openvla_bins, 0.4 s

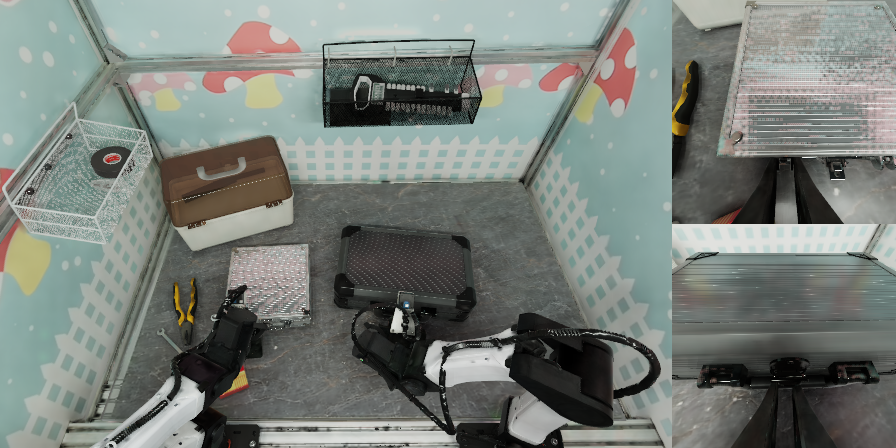R 151 220 883, 14 -38 91, 99 11 -11, 10. L -211 245 875, -3 -10 99, 100 -5 3, 14. Camera 883, -1 -62 -78

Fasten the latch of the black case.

128 128 128 128 128 128 26 128 128 128 128 128 128 0
